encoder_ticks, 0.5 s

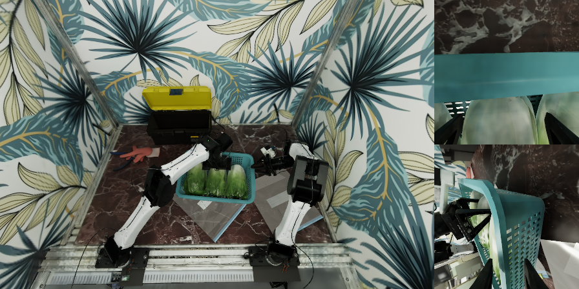R joints -17 116 83 -75 -58 -19, 353 -260 106, 8 85 -51, -10 -51 -86, 35. L joints -46 146 142 -72 0 -41, 381 -86 64, 16 -16 -97, -10 -98 14, 93. Camera -109 -63 883, 62 -2 -79, -1 -100 1
1860,3371,2991,1199,1391,1831,35,1526,3710,3661,1232,2043,1582,93

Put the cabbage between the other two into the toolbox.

1866,3358,2986,1211,1384,1832,12,1531,3719,3661,1236,2039,1581,77
